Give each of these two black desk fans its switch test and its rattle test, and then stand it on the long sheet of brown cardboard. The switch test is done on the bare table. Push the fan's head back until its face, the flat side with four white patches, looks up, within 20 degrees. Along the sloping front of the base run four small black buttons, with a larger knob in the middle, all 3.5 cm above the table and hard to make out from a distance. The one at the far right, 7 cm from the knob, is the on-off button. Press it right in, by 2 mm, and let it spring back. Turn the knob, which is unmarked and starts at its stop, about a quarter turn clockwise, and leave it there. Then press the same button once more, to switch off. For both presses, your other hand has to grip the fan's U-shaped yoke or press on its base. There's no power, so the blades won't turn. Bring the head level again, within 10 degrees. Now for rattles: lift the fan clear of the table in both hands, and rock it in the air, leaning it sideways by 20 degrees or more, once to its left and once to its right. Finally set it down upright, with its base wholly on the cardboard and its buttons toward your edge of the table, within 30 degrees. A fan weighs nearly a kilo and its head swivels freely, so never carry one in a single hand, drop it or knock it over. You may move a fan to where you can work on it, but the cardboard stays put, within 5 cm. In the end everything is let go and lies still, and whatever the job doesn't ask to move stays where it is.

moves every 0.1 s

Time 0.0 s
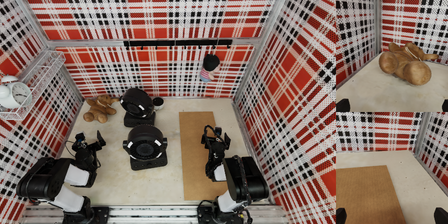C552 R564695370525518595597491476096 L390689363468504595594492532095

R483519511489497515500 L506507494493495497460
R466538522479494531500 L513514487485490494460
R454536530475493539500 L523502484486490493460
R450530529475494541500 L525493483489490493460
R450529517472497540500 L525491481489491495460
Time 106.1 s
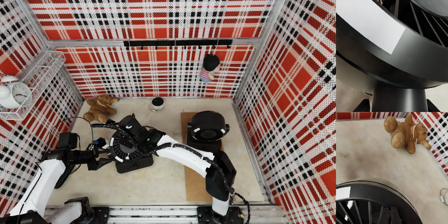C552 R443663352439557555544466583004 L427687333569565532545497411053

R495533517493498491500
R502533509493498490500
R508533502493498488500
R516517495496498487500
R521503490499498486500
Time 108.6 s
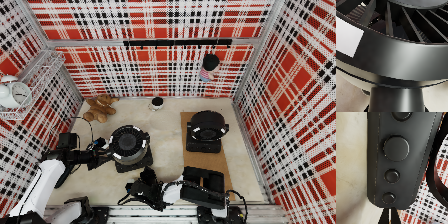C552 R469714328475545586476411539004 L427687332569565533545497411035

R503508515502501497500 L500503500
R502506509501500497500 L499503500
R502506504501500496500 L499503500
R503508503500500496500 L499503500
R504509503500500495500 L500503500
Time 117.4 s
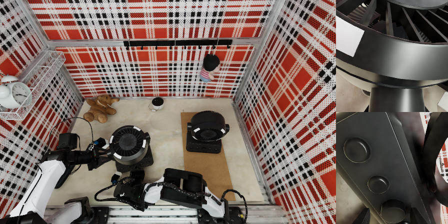C552 R453718329478543587520414548045 L427687333569564533545497411035

R499498500518467433500 L499503499
R500499500513475448500 L500503499
R500499500509483467500 L500503499
R500499500504491482500 L500503499
R500499499502495490500 L499503499
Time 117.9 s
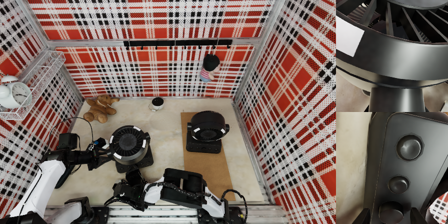C552 R452717329478543588469412535045 L427687333569564533545497411035

R501500499501497493476 L499503499
R501500499501497495476 L499503499
R501500500500498497486 L499503499
R501500499500499498495 L499503499
R501500499499500499495 L500503499
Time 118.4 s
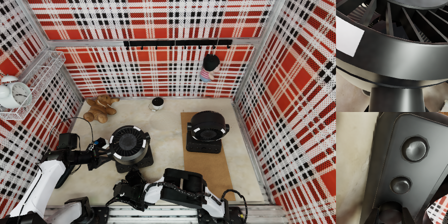C552 R452717329478543588464413533026 L427687333569564533545497411035

R501500499499500500495 L500503499
R501500500499500500505 L499503499
L499503499
L499503499
L500503499
L500503499
L499503499
L499503499
L499503499
L499503499
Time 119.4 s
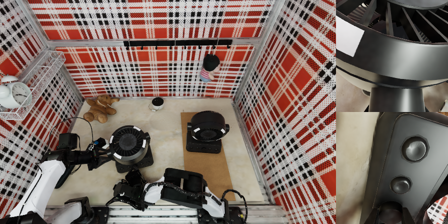C552 R452717329477543587463413534026 L427687333569564533545497411035

R501500500497507514500 L499503499
R501500500493514527500 L500503499
R501500500490519538500 L500503499
R501500501488522544500 L499503499
R502500501488523547500 L499503499
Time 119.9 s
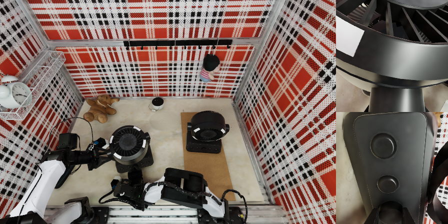C552 R452717329477544587502411545026 L427687333569564533545497411035

R502501500487524548500 L499503499
R501501500491518535500 L500503499
R502501500494511522500 L499503499
R501502500498506511500 L499503499
R501502500499503505500 L499503499
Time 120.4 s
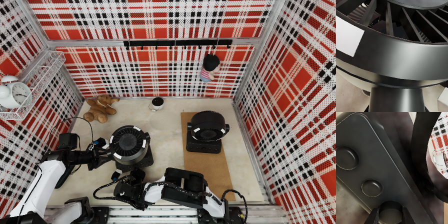C552 R452717329477544587539422550026 L427687333569564533545497411035

R503503500500503502520 L500503499
R505503500500503500520 L500503499
R504499495501501499513 L499503499
R501493490502499500500 L499503499
R504488488504496498500 L499503499
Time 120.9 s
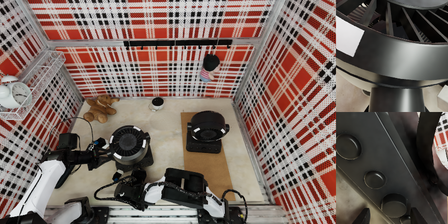C552 R454718328479546586538423551045 L427687333569564533545497411035

R508484487505494495500 L500503499
R519486494507492491462 L499503499
R525488502508492488462 L499503499
R527492507508491487481 L499503499
R523493511508492488500 L500503499
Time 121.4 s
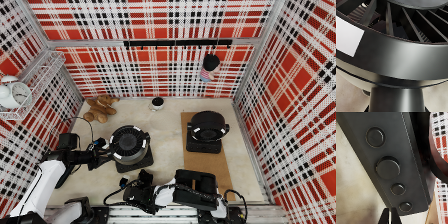C552 R465716325477546586520416551004 L427687333569564533545497411035

R518494516507494491500 L499503499
R514496519506496494500 L499503499
R506497517505497497500 L499503499
R500498515504498500500 L500503499
R494495509504499502500 L499503499
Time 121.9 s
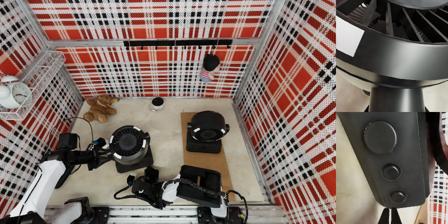C552 R471717331478546586510413549004 L427687333569564533545497411035

R494496506503499503500 L499503499
R495497504503499502500 L499503499
R496497504503500502500 L500503499
R497498504503500501500 L500503499
R497498504503500501500 L499503499
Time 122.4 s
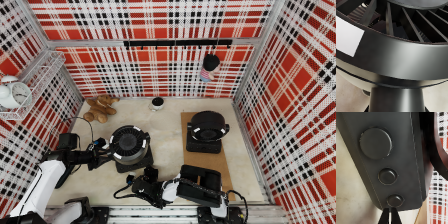C552 R470717331477545586511413549004 L427687333569564533545497411035

R498498503 L499503499
R499500503 L499503499
R501501502 L499503499
R502501501 L499503499
R502500501 L500503499
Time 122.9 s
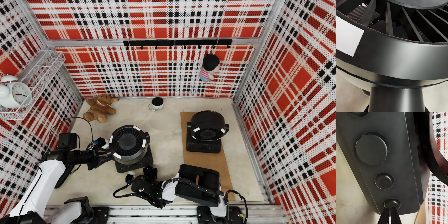C552 R469716332476544587512413547004 L427687333569564533545497411035

R502500500 L500503499
L499503499
L499503499
L499503499
L500503499
L499503499
L499503499
L499503499
R500502502 L500503499
R499503504 L500503499
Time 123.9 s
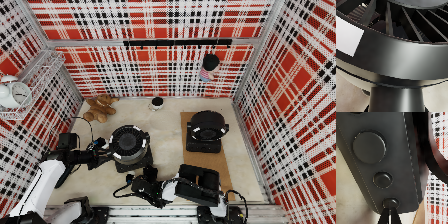C552 R470716332477543587511412546004 L427687333569564533545497411035

R498503505 L499503499
R497501507 L499503499
R495499508 L499503499
R494498508499499502500 L499503499
R493498506 L499503499
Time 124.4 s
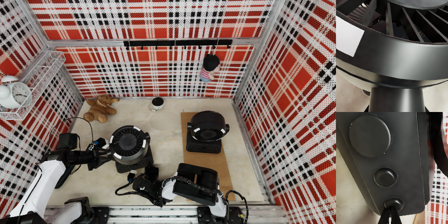C552 R471718334480544588510412546004 L427687333569564533545498411035

R491497503499498503500 L500503499
R491497502499498503500 L500503499
R491496502499498503500 L499503499
R491496502499498503500 L499503499
R491497502499498503500 L499503499
R491497502499498503500 L500503499
R491496501 L499503499
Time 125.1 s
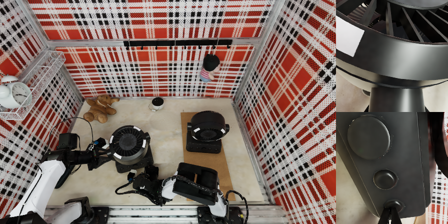C552 R471718335479544587510412547004 L427687333569564533545498411035

R493496501 L499503499
R494497501 L499503499
R496497501 L500503499
R496497501 L499503499
R496497501 L499503499
R506497490499503500500 L499503499
R516498479497505499500 L500503499
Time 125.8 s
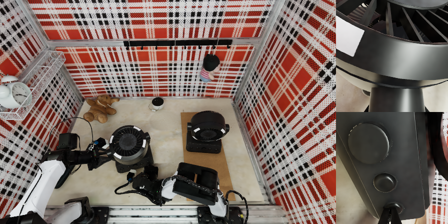C552 R470718334479545587511413548004 L427687333569564533546498411035

R519488469494508503500 L499503499
R522477462492511507500 L499503499
R519459465491515515500 L499503499
R517449471489519520500 L500503499
R517444477488523523500 L499503499
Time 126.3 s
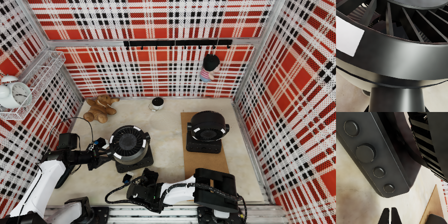C552 R469707323476551583530423556004 L427687333569564533546498411035

R519445480487524523500 L499503499
R517447482486524523500 L499503499
R514448484485524523500 L500503499
R507448489484524524500 L499503499
R502448493484523525500 L499503499
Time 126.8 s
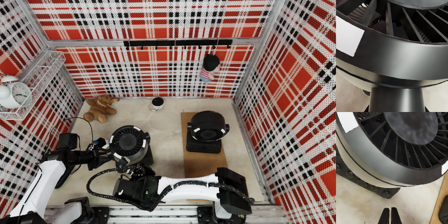C552 R464678318475557578574459553004 L427687333569564533546498411035

R498453502485522525500 L499503499
R495462510485521524500 L500503499
R493478518487518519500 L499503499
R492487523490515516500 L499503499
R498505524493512508500 L499503499499501501519
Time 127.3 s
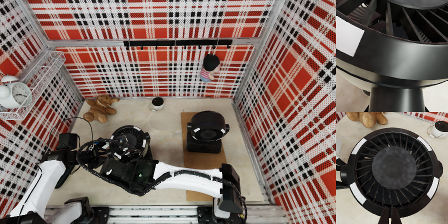C552 R455661325470559575592498538004 L427687333569564533546498411035

R503517524495510502500 L500503499499501501519
R506518515497506499500 L500503499499501501517
R506512506498504498500
R505505498 L499497500
R506504497 L499497500
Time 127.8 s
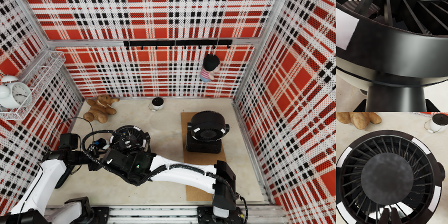C552 R455664331474562574595502532004 L427688333569565532545496411052

R506504497 L499497500
R506504497500501497500 L499497500
R506504497501501497500 L499497501
R506503497501501497500 L499497501
R506503498501500497500 L499496501
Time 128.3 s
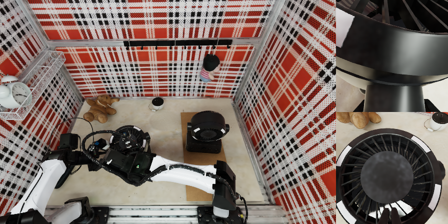C552 R456664331474562574595502532004 L427688332569565532545496411052

R505503499 L500496502
R505502500 L500497501
R504500500
R502498500
R501497500
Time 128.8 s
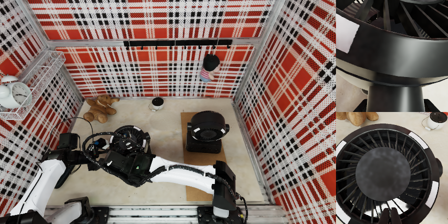C552 R457666330476562574595499531004 L427687332569565532545497411052

R501497500
R501497500
R500497500
R500496500
R500496500
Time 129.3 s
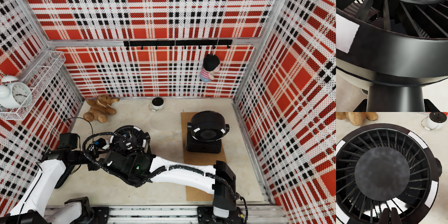C552 R457666330476562575595499531004 L427687332569565532545497411052

R500496500
R499498500
hold
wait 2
R495505503500500502500
R492510506501500504500
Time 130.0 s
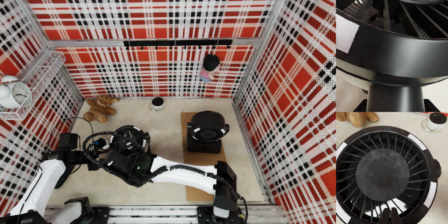C552 R457665330475562575595500532004 L427687332569565532545497411052

R492514506503501505500
R494515506505501505500
R496512503508502506500
R498509499510501507500
R499509496511501508500
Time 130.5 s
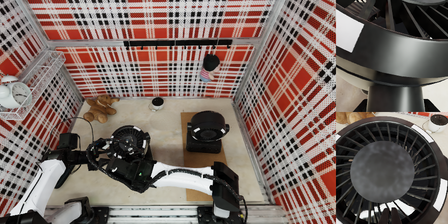C552 R456672331474556579595501531004 L427687332569565532545497411052

R499514496511500507500
R498517497510500505500
R497519498510500504500
R496517501509500504500
R496517502509500505500
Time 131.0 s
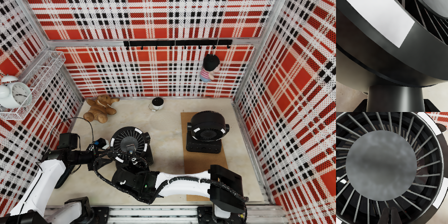C552 R458679328471543586595501532004 L427687332569565532545497411052

R495516504508500505500
R494517505508500504500
R493517507508500503500
R492518509508501503500
R492518510508500503500
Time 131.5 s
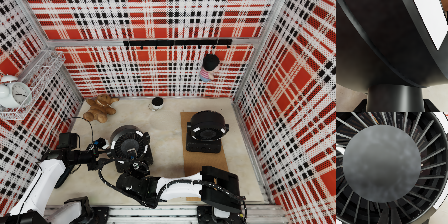C552 R457684329469533589595501533004 L427687332569565532545497411052

R491515510508500504500
R491511511508500505500
R491509512507500505500
R492508511506500505500
R495508511504501504500
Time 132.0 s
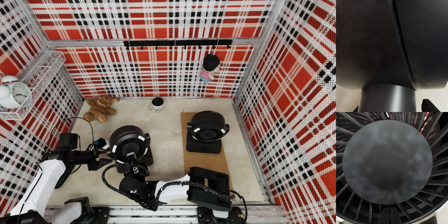C552 R455688330468525591594499534004 L427687332569565532545497411052

R497508511503501503500
R499510511
R500511512501501501500
R500510511
R500509510
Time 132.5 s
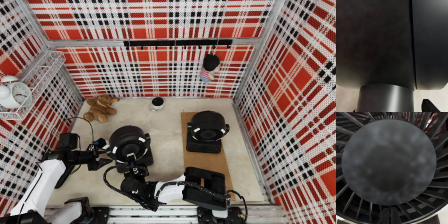C552 R455690331467522592594498534004 L427687332569565532545497411052

R500508510
R501508509
R501508509
R501508509
R501506508
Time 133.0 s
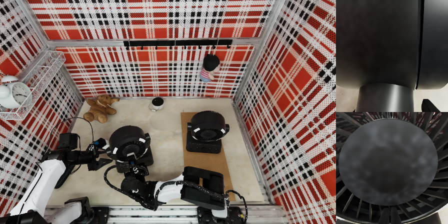C552 R454691332467522592594499534004 L427687332569565532545497411052

R501505506
R501503503
R501502501
hold
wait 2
R499501503
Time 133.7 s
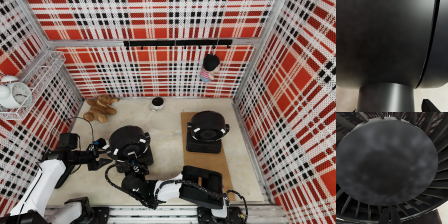C552 R455692333468522592594500533004 L427687332569565532545497411052

R498500506
R498500505
R497498504
R496496501
R496495500
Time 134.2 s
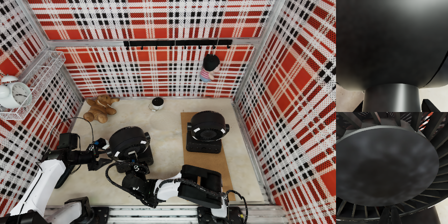C552 R455693334469523592594498533004 L427687332569565532545497411052

R496494500
R496494500
R496494500
R496494500
R496494500
R496495499
R497496499
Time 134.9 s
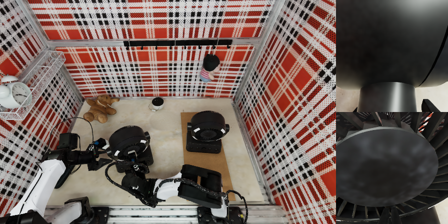C552 R455693335469523592595498532004 L427687332569565532545497411052

R497497498
R497497498
R498498498
R498498498
R499499498
R499499498
R499499499
hold
R511510488494502500500 L499498504502502500500
R523520476487503500500 L497496508504503500500
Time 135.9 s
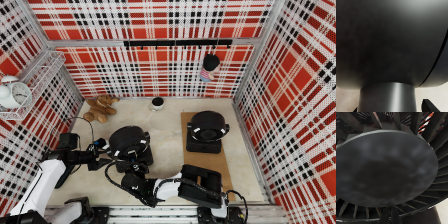C552 R455693334469524592595500532004 L427688333569565532544497410052

R535518478479507502500 L498496507504503500460
R545513484474510505500 L499495507504503500460
R552509496469515507510 L500493504504503500466
R554507504465518509510 L501493502504505500466
R555506509463522510520 L500493503504507500466
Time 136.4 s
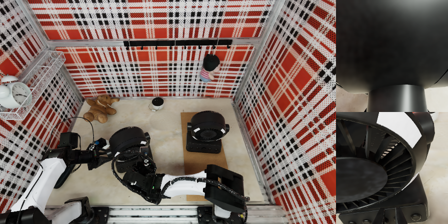C552 R466688333474545585595526516017 L427688333569566531542498409035

R555507507462523510515 L499493505504509499490
R552511501461523509522 L499493506504510499490
R550512497460523509514 L499493507504511499490
R546512494460524509518 L499493506504511499490
R543509491459524510512 L499493507504511499490
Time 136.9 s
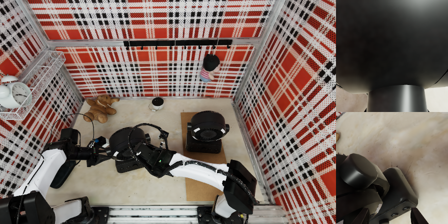C552 R479684341482572567585546473048 L426688335571566524534498406035

R537508488459524510518 L499493508503509498490
R533509485458524509512 L498493510503508498490
R527512483457523507518 L499493508503506498490
R522517481455522506512 L500493506503504498490
R518519481453521505507 L500493504503502498490
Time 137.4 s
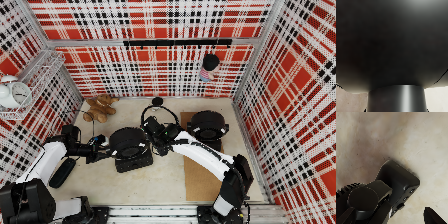C552 R484679345479588543563545437074 L425688337573566519527498404035

R515518480452521505500 L500493504503501498490
R510516483452521505500 L500493505503501498490
R506515484452522504500 L500493505503501498490
R493515499459518504500 L500493504503501498490
R481516513466515504500 L501493504503501498490
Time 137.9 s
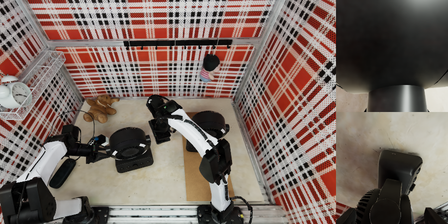C552 R481679355470595507536518408074 L425688337573566518526498403035

R487515503475510501500 L501493503503500498490
R500515487480506497500 L501494503503500498490
R512512472482503494500 L501494503503500498490
R514508474486502494500 L501494503503500498490
R512507478488502495500 L502494503503500498490
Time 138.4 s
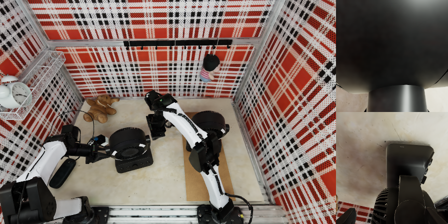C552 R476681359466594499530510405074 L425688337573566518526498403035

R511509480489502495500 L502494503502500498490
R511508482490501495500 L502494503502500498490
R510507485492501495500 L502494503502500498490
R507504489494500496500 L502495503
R505504493497500497500 L502496503
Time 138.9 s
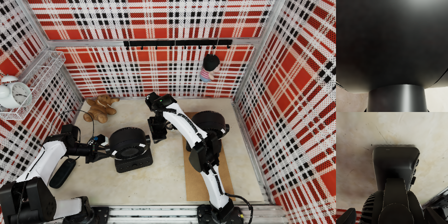C552 R478683355469595492529502404074 L425688337573566518526499403035

R502503497 L502496502
R501502500 L502497502
R500499502 L502497502
R500499502 L502497502
R499499502 L501498502
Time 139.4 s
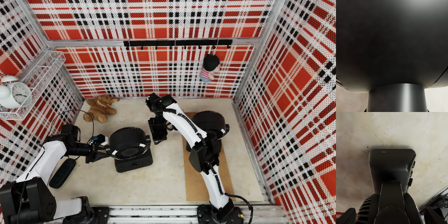C552 R479683354471595490529499404074 L425687338573565519526499403035

R499499502 L501498501
R499499502 L501498501
R499499502
R499499502
R499499502
R499499502
R499499502
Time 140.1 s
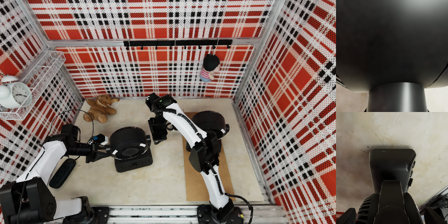C552 R479683354470595490529499404074 L425687338574564519526499403035

hold
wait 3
R495503500500500501500
R492505499500500502500
R489506498
R488508496499500502500
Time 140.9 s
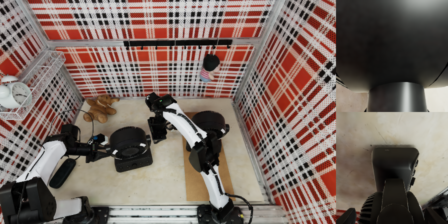C552 R478683355469595492528501404074 L425687338574564519526499403035

R489508495
R490510493
R491510491
R492512490497500500500
R493509491497500501500
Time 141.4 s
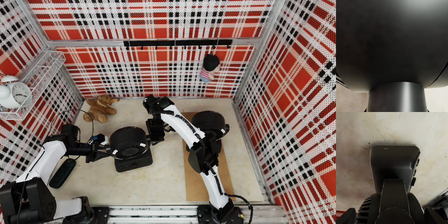C552 R476686354469595491528501404074 L425686338574564519526499403035

R495505493
R496501494
R496500494
R497499494
R497499494
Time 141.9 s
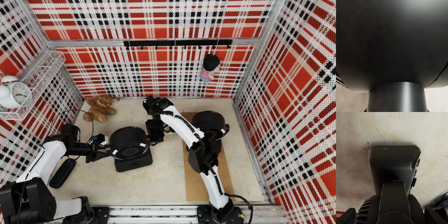C552 R475687353469594491528500404074 L425686338574564519526499403035

R498499494
R498498495
R499496497
R500495499
R500494500
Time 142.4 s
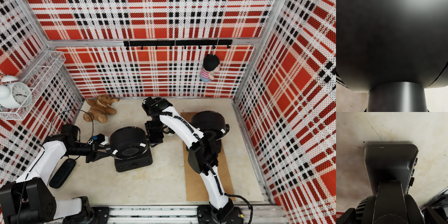C552 R474688352468594489528499404074 L425686338574564519526499403035

R500495500
R500497500
hold
hold
hold
R500500501500500500460
